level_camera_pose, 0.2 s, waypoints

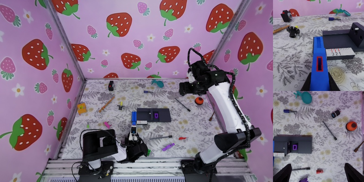R 307 575 474, -1 89 45, 100 1 1, 92. L -21 835 335, 3 30 95, 100 6 -5, 24. Camera 883, 0 77 64, 100 0 0
R577644369499589545600501501092 L495709334503530595600506495024

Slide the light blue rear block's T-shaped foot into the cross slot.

R577644369499590544600501501092 L496708336502525597600500498000
